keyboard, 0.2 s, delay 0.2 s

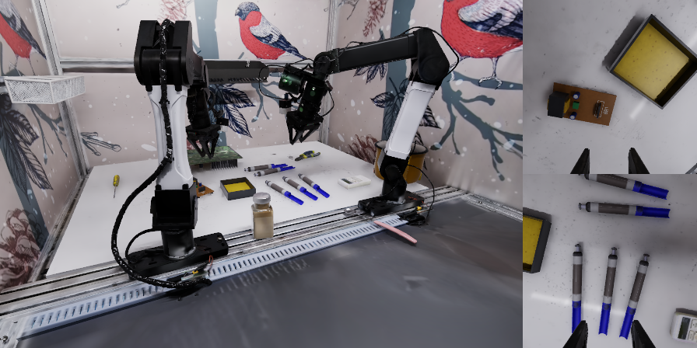R 115 217 855, -21 92 34, 81 -3 58, 37. L -172 254 819, 9 99 10, 84 -2 -55, 31. Camera 390, 0 37 93, 100 0 0

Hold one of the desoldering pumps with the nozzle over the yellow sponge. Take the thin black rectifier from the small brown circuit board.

R> a7 f28 s8 i2 j1 x1 L> a2 f15 s1 k1 e2 j1 x1
